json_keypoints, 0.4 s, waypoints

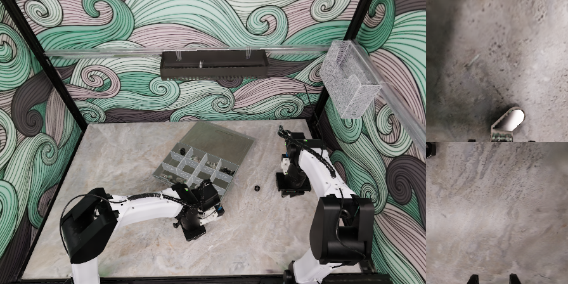R 273 -317 117, -1 1 -100, -3 -100 -1, 25. L 187 8 27, 2 -3 -100, -91 -41 0, 41. Camera -131 -66 881, 65 0 -76, -2 -100 -2
{"right": {"points": [274.0, -317.7, 236.6, 273.8, -294.7, 116.8, 272.3, -339.3, 116.5]}, "left": {"points": [185.0, 11.5, 146.9, 159.0, -4.3, 26.8, 215.0, 20.7, 27.1]}}

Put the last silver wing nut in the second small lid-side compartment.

{"right": {"points": [273.8, -317.7, 236.7, 273.6, -294.9, 116.9, 272.1, -339.0, 116.6]}, "left": {"points": [187.2, 8.5, 135.7, 160.0, -4.3, 15.5, 215.6, 21.7, 15.8]}}
